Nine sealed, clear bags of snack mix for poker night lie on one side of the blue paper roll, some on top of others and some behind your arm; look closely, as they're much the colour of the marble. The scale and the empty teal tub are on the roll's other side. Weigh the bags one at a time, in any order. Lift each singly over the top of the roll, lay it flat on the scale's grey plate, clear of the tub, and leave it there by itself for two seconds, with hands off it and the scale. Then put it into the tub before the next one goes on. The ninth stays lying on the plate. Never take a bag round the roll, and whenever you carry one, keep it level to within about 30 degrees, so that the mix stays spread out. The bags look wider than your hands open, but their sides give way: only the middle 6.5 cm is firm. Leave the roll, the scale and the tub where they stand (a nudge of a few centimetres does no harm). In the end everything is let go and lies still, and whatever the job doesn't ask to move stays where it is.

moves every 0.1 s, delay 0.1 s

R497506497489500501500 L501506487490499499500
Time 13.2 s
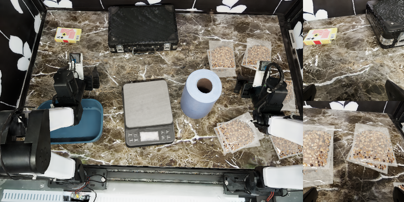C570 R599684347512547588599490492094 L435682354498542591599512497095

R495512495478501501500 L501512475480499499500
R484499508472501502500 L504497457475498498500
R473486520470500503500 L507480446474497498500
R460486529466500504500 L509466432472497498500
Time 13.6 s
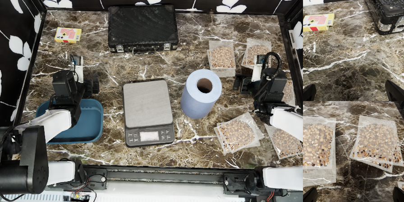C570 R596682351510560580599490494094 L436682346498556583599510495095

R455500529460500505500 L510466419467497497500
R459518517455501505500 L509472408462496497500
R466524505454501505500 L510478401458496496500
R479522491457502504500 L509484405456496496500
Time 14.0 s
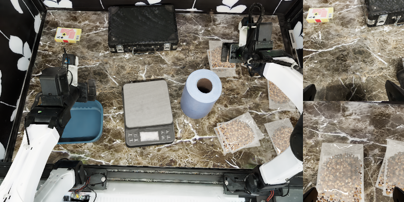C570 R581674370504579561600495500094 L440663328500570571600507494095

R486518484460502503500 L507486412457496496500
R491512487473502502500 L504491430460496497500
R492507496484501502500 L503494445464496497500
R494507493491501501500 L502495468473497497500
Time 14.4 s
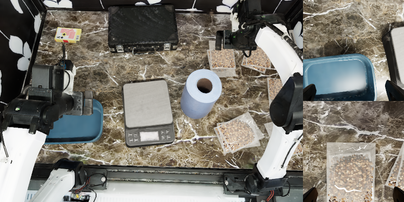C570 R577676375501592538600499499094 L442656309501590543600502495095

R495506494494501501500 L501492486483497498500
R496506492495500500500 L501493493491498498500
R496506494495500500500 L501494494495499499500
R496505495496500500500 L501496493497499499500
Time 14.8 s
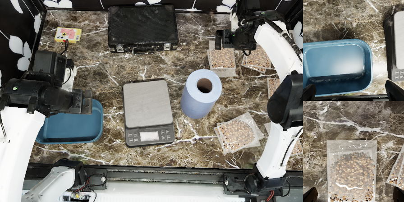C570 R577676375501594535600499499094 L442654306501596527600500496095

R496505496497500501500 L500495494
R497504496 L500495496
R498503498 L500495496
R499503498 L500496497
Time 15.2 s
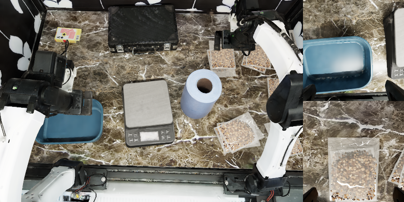C570 R576676374501594533600500499094 L442654305501597525600500497095

R499502499 L500498498
hold
hold
hold
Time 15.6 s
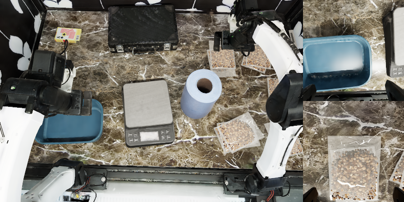C570 R576677373500595532600500499094 L443653304501597525600500497095

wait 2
R499506508503500500500
R498512515505500500500
R497527516505500500500
R498543512
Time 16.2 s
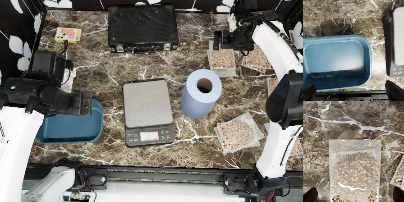C570 R576678375500594535600500499094 L443653304501597525600500497095

R500544504500499500500
R501536500499499500500
R501520500500499500500
R501511500500499499500
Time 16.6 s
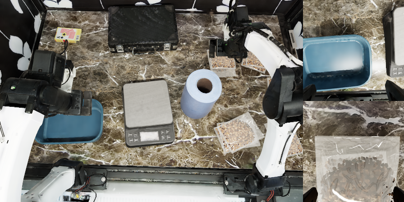C570 R575691374500595531600500499094 L442653304501597525600500497095

R502506501
R502506500
R502506500
R501505500
R502505500
R502505500
R501505500
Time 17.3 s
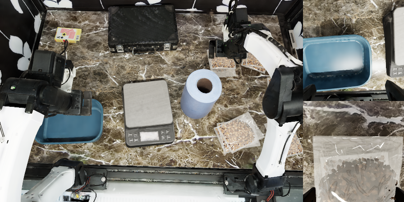C570 R575692375500595532600500499094 L442653304501597525600500497095

R501504500
R501502500
hold
hold
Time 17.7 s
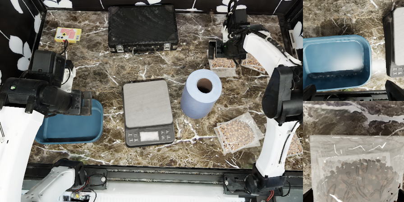C570 R575694375500595531600500500094 L442653304501597525600500497095

hold
R500499500500500500460
R500499500500501500460
R501500500500501500471
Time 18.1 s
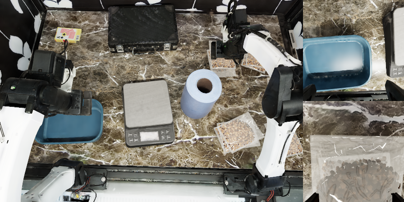C570 R575694375500595532600500500067 L442653304501597525600500497095

R500499500500501501486
R500500500500501501487
R500499500500500501487
R501499500500500500487
R502493494498500500490
R502487488496500499490
R503465483495500499490
R503442480495500499490
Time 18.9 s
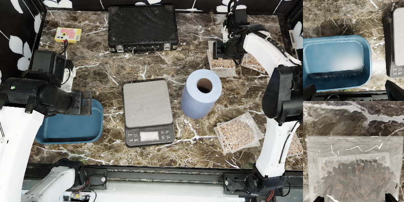C570 R575693374501595530600499500059 L442653304501597525600500497095

R503414485499500500490
R501390494505500501490
R500381491506499501490
R499385481504499500490
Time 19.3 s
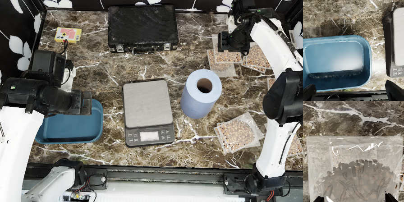C570 R575674373501596529600499500059 L442653304501597525600500497095

R491408469505499500490
R481435462505499500490
R470475439
R464482427501499499490
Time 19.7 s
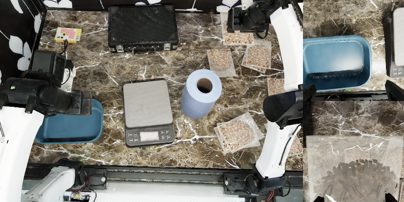C570 R571646369499593538600501502059 L442653304501597525600500497095

R466481415502500499490
R468475417505501500490
R467478423506503500490
R465487425503504499490
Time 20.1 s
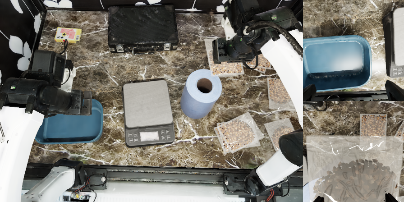C570 R557645339499595531600498509059 L442653304501597525600500497095

R452493439502504498490
R441496451501505498490
R431499471502506499490
R425501488502507500490
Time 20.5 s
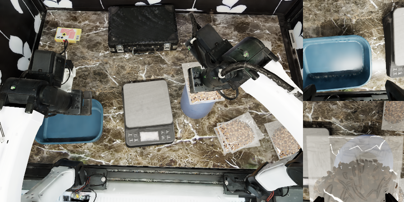C570 R536644318499595530599497514059 L442653304501597525600500497095

R418505503505507503490
R413508510507507507490
R424525510507506508490
R437540510507505509490
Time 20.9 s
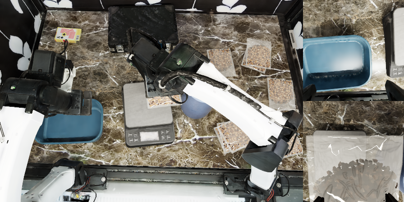C570 R506650318495595531599501514059 L442653304501597525600500497095

R465556509506504506490
R480564511506503506490
R492558509505502504490
R495542508506502504490
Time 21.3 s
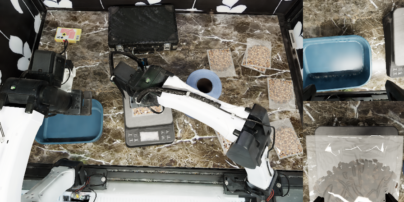C570 R497675317497596529599499512059 L442653304501597525600500497095

R493520509507502505490
R496512508505502503490
R500505506504502501490
R503503504503501499490
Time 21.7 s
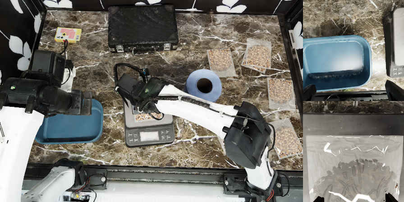C570 R498686317497595530599500512059 L442653304501597525600500497095

R504501503503501499490
R504499504503501499490
R504499503502501499490
R504499502
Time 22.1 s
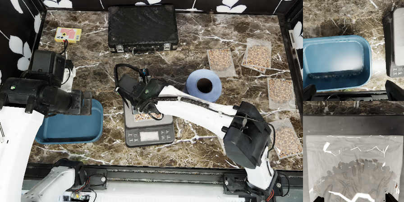C570 R497687318496595531599500512059 L442653304501597525600500497095

R505498501
R505499501
R505499501
R504498501
R504498500
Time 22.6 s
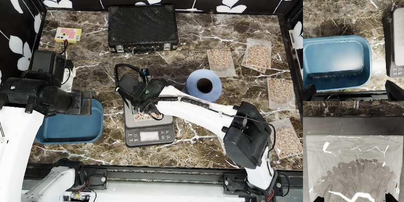C570 R497687318496595532599500512059 L442653304501597525600500497095

R504498500
R503498500
R502498500
R502498500
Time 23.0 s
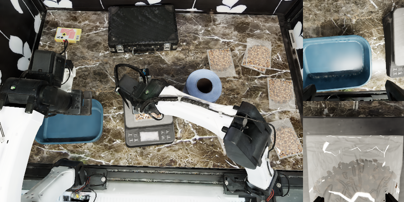C570 R497687318496595532599500512059 L442653304501597525600500497095

R502498500
R502498499
R501498499
hold
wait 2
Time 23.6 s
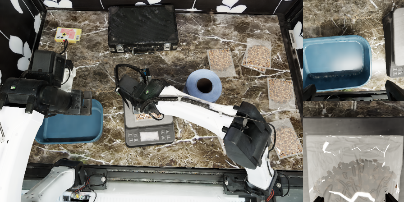C570 R498687318497595532599499511059 L442653304501597525600500497095

hold
hold
hold
R498499500
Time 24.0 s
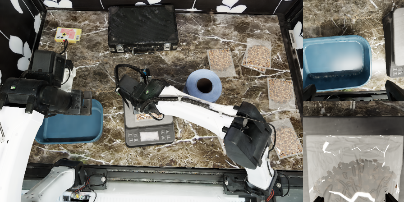C570 R498687318498595532599498511059 L442653304501597525600500497095

R498500500500500501536
R498500500500500501536
R504493497499500499523
R508486495498500497500
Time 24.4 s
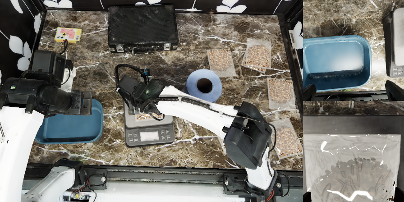C570 R499687318499595532599497511093 L442653304501597525600500497095

R510463494498500497500
R508442495
R509420501
R514410505502500504500
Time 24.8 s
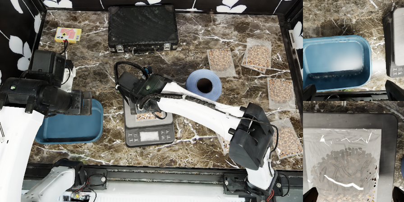C570 R502677316503596529599494511093 L442653304501597525600500497095

R523412512502500504500 L505501505502499501500
R532419518501500504500 L511502510503498502500
R543436530502499504500 L533508517504496502500
R548451538503498505500 L550513522505495501500
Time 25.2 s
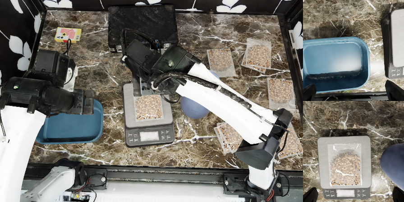C570 R507647322496594535600502508093 L445654306501597526600500497095

R556472544502497503500 L568519524504492500500
R557481549503495504500 L575523524503488499500
R558491552503494503500 L578524523502486499500
R557499555504493503500 L578521524503485498500
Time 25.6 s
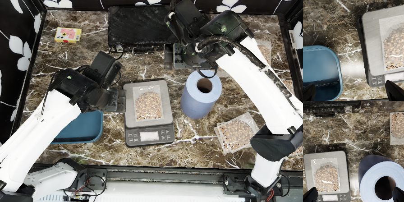C570 R530638336496593536600503503093 L469661310500597524600501494095

R552511559507492503500 L567515521504485498500
R549522563509492503500 L557513517503486498500
R541539556509492503500 L538509512503488499500
R534549553509492503500 L526507508502490501500
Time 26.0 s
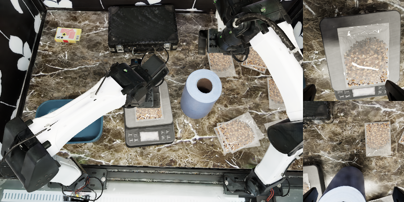C570 R555645350499594534600501501093 L492668314500597523600500502095

R528558547508492503500 L514504504502492501500
R526559547509493503500 L508502503502493502500
R522555541508494503500 L502501501501495502500
R520554535505495502500 L500501501501497503500
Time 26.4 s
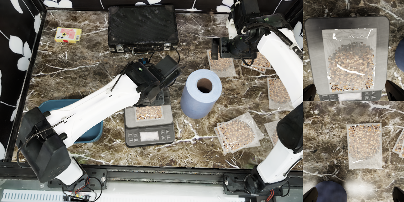C570 R570665357500595532600500502093 L498669316500597524600498509095

R512545527503495501500 L498501500501498503500
R507537520501495501500 L497502499501499503500
R502525515502496502500 L497502499501499504500
R500518512502496502500 L497502499501500504500
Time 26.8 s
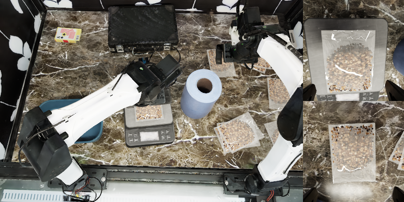C570 R577678360501595531600498503093 L499669316500597524599497511095

R498514511502497502500 L497502498500500503500
R496512511502497502500 L497501499
R495511511502497503500 L498501499
R495511510501497503500
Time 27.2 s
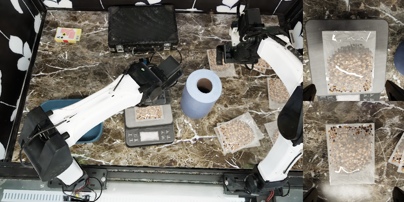C570 R578679361501595531600498504093 L499669317498597525599499511095

R496511510501498503500
R496511510501498502500
R497509509
R497504507
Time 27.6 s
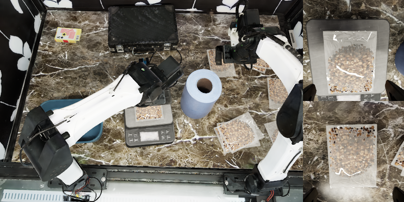C570 R577681362500595530600499505093 L498669316498597525599499512095

R498499505
R499498503
R500498502
hold
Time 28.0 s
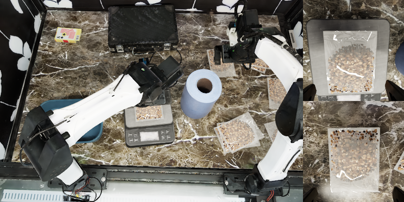C570 R576682363498595532600500506093 L498669316498597525599499512095

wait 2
R499504510503499501500 L505507506502500498500
R498511520505499501500 L510514512504500495500
R498527524505498501500 L508530511504500496500
R498540524504498501500 L505543510503500497500
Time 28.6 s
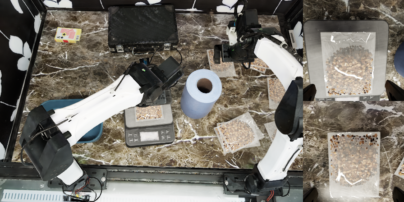C570 R576684366498594533600500506093 L499671317499596526599498512095

R498539513502498500500 L500541505501500499500
R499535502499498500500 L499533503500500500500
R500525494 L498518503500500500500
R500517493498499500500 L497512502500500500500
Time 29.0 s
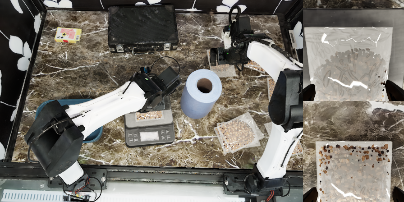C570 R576696370497594534600500508093 L499684316497597525599500512095

R500511494 L496507501
R500508495 L496506501
R500507495 L497504502
R500507495 L497504502
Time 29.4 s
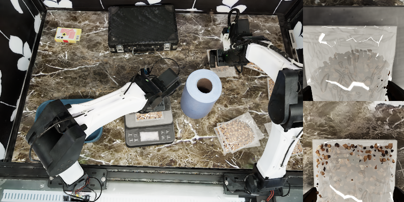C570 R576697369497594534600500508093 L499685316497597525599500512095

R501508494 L497504502
R501508494 L497504502
R501507495 L497503501
R500504497 L498502501
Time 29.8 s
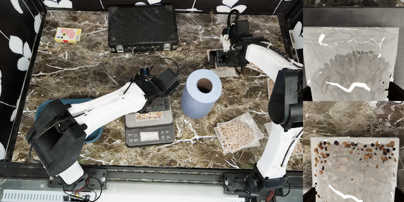C570 R576699368497594533600500509093 L498686317497597525599500512095

hold
hold
hold
hold
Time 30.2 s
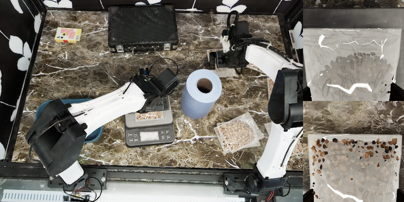C570 R576699368497595532600500509093 L498686317497597525599500512095

hold
R500500500499500500460 L500499499500500500460
R500500500500500500460 L500499500500500500460
R500499500500500500471 L500499500500500500470
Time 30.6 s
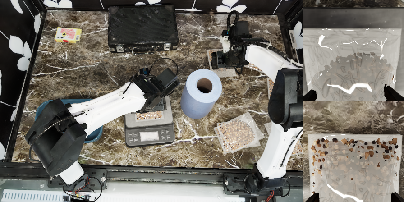C570 R576699368497595532600500509067 L498686317497597525599500511068

R500499500500500499486 L500499499500500500486
R500499500500500500487 L500499499500500500487
R500499500500500500487 L500499499500500500487
R500499500500500499487 L500499499500500500487
R501494492496500499490 L496491496498500502490
R502488484492500499490 L492483492496500504490
R502464482492500499490 L488472493497501502490
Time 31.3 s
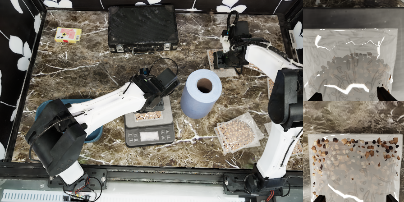C570 R576699367497595531600500509059 L497686317496597524599501511059

R502442482493500499490 L487462495499501499490
R502415489497500499490 L467461493502502496490
R501393495 L449462490503502494490
R501383494 L429471482502503495490
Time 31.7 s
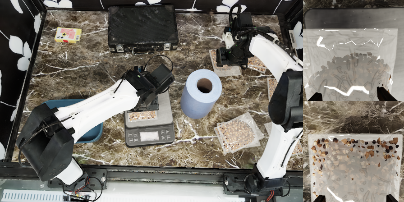C570 R577687365498597523600500509059 L490679315496597522599502511059

R501385486 L422482477500505497490
R495401474502500499490 L423490476499507497490
R489420467502500498490 L427494477500509496490
R476457450500501498490 L429497481502511496490
